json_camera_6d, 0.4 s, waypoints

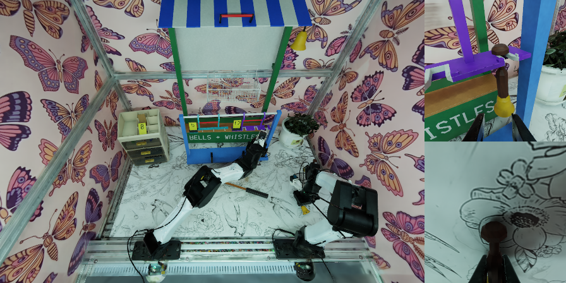R 446 312 884, 4 71 71, 97 -20 15, 12. L 260 -14 949, 42 -65 64, 91 36 -22, 26. Camera 903, -1 -63 -78
{"right": {"position": [0.446, 0.312, 0.884], "rotation": [-0.246, -0.679, 0.692, 0.969, -0.198, 0.150], "gripper": 0.012}, "left": {"position": [0.260, -0.014, 0.949], "rotation": [0.085, -0.668, -0.739, 0.905, 0.361, -0.223], "gripper": 0.026}}

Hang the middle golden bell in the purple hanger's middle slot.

{"right": {"position": [0.446, 0.312, 0.884], "rotation": [-0.246, -0.679, 0.692, 0.969, -0.199, 0.150], "gripper": 0.005}, "left": {"position": [0.262, -0.025, 0.929], "rotation": [0.058, -0.656, -0.752, 0.907, 0.350, -0.235], "gripper": 0.027}}
